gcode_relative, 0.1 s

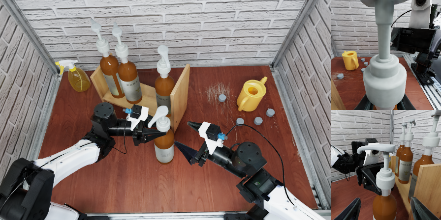R 225 -68 293, 56 83 2, 83 -56 -2, 70. L 269 3 251, -4 -100 -3, -100 4 4, 29. Camera -49 -22 892, 52 2 -86, -2 -100 -3

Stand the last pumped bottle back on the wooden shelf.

T1 G91 G1 X-1.1 Y-1.4 Z0.3 A0.0 B0.0 C0.0 S71.4
T2 G91 G1 X-0.6 Y-0.2 Z0.0 A0.0 B0.1 C0.1 S0.0
